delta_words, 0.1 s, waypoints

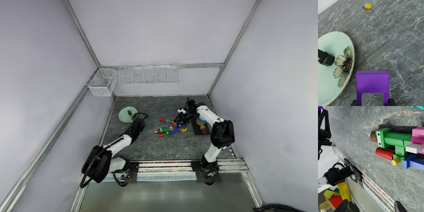R 139 732 408, -77 62 -14, 63 77 -7, 45. L -190 790 442, -6 57 82, 87 43 -24, 27. Camera 889, -1 78 62, 100 1 0

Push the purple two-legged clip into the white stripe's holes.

R left 21 up 10 away 12 tipnear 10 cw 5 tipleft 2 open 1 L right 48 up 18 away 7 tipaway 8 cw 8 tipleft 3 close 27
